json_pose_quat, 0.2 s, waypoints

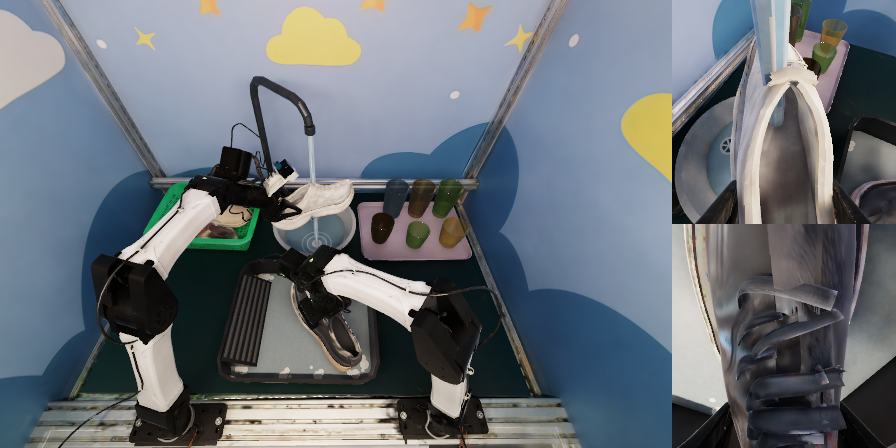R 212 -34 93, 0 -6 -100, 54 -84 6, 69. L 467 58 243, 31 -77 -56, -92 -40 3, 59. Camera -59 -40 794, 63 -3 -77, -2 -100 2
{"right": {"position": [0.212, -0.034, 0.093], "rotation": [0.031, 0.960, 0.280, -0.007], "gripper": 0.069}, "left": {"position": [0.467, 0.058, 0.243], "rotation": [0.270, 0.741, -0.479, 0.386], "gripper": 0.059}}

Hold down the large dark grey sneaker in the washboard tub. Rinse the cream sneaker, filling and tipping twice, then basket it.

{"right": {"position": [0.211, -0.034, 0.091], "rotation": [0.034, 0.959, 0.280, -0.011], "gripper": 0.035}, "left": {"gripper": 0.019}}
